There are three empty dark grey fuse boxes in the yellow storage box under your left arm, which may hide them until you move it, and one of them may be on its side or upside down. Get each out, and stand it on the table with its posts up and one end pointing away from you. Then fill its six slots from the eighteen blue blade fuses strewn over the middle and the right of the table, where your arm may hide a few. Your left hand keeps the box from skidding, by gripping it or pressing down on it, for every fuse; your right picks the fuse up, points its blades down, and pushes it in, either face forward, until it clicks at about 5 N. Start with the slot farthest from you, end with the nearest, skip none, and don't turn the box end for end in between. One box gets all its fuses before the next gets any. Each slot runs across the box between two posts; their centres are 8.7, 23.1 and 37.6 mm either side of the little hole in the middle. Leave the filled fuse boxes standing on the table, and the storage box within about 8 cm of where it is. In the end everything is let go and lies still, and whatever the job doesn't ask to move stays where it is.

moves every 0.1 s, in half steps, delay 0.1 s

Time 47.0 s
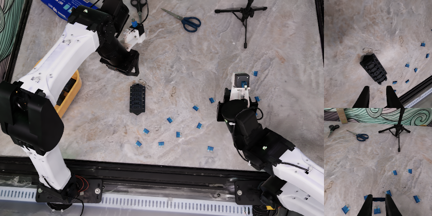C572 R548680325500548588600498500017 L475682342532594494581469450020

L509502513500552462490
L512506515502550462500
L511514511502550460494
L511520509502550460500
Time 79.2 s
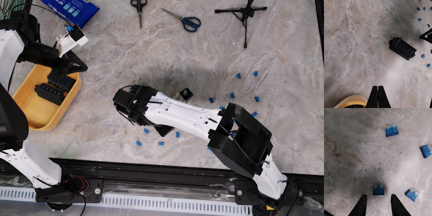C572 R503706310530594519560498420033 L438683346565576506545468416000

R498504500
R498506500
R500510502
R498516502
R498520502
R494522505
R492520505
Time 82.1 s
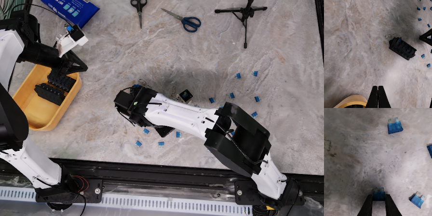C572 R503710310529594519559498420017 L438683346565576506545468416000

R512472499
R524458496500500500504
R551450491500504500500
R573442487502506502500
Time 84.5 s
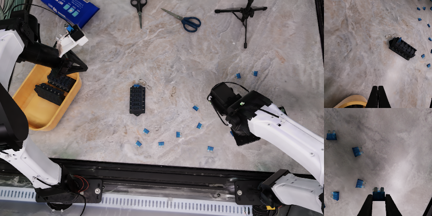C572 R562699298532594509524501403017 L438683346565576506545468416000

R546498501510508501490
R529504509510506501490
R525512510510506501504
R527516507510508499500
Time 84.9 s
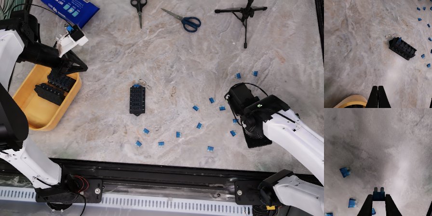C572 R571702297532595506515501401017 L438683346565576506545468416000

R517514510508506499500
R506512516506500499490
R502506516506498499490
R501508512502498498504
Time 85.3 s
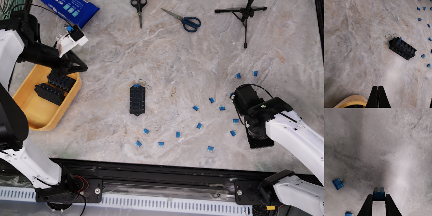C572 R573705296532595504510501401017 L438683346565576506545468416000

R501510510502496496500
R501506508
R501506508502498498490
R501504508502498498490
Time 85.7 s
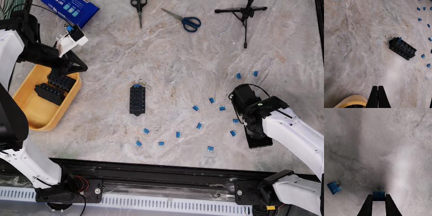C572 R573707296533594502510499400017 L438683346565576506545468416000

R501506508500498496504
R501506508
R501502510
R499500510504498498490
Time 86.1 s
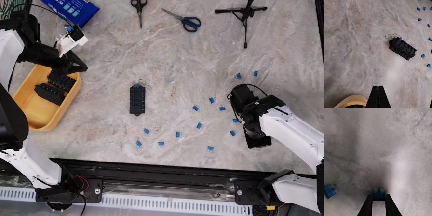C572 R573709296534594500510496401017 L438683346565576506545468416000

R501498510
R501496508504498498504
R501494510506498499500
R501492510506498499500
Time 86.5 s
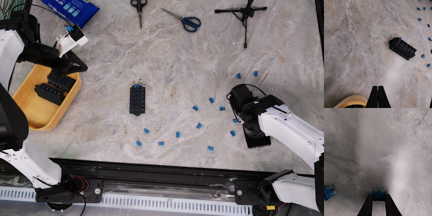C572 R573710296535594499510495401017 L438683346565576506545468416000

R499492510506498499490
R501494510506498499490
R501494510506498499504
R499494508
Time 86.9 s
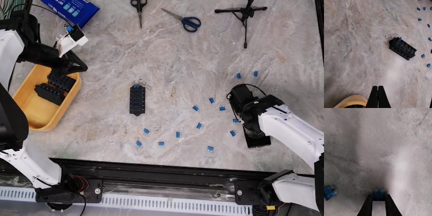C572 R573710296535594500510496401017 L438683346565576506545468416000

R501494506504498500490
R500496502
R500498500500498500504
hold
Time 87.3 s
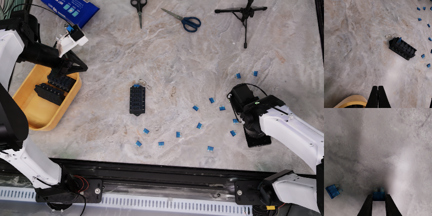C572 R574709297535594502510498401017 L438683346565576506545468416000

R498500500498498500490
hold
R498500500500500500524
R500500500500500500524
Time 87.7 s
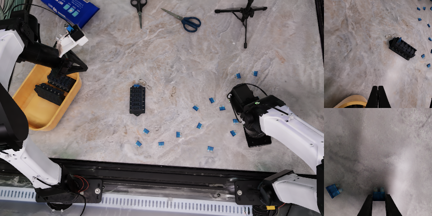C572 R574709297535594502511498401020 L438683346565576506545468416000

R500500500500500500517
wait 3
R500496500
R500490500
R500478500
R500466498
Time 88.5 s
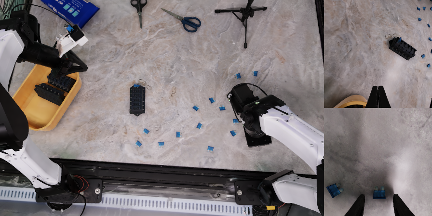C572 R573708298535594502511498401039 L438683346565576506545468416000

R496462498498492500500
R495464494496482498500
R483472496496468498500
R472478499496456496500
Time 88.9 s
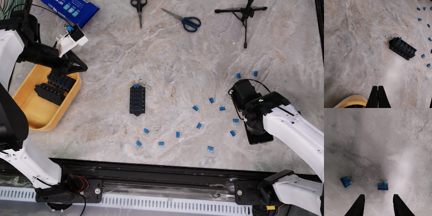C572 R572703299534594505515500401039 L438683346565576506545468416000

R450480507496448498500
R437480516496446498500
R426480521498448498500
R420486522496450496500
